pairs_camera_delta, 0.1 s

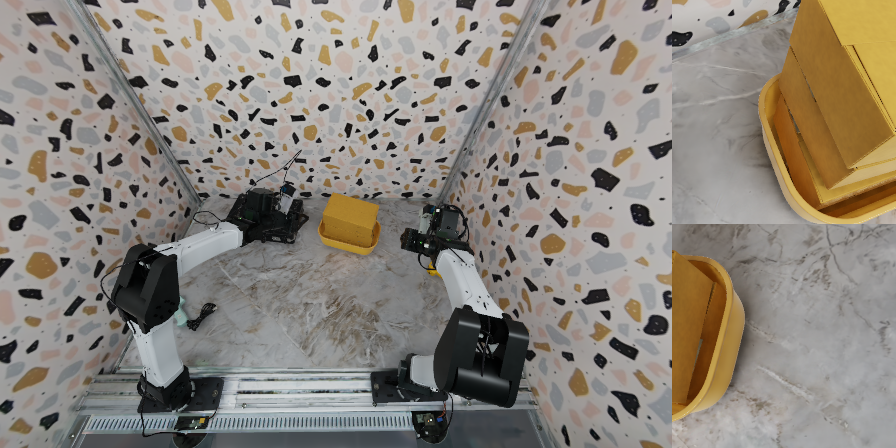R 247 52 771, -12 -5 99, 96 23 13, 52. L -126 -28 826, 60 -14 79, 78 35 -53, 52. Camera 791, 2 -64 -77

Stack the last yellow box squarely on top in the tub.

done
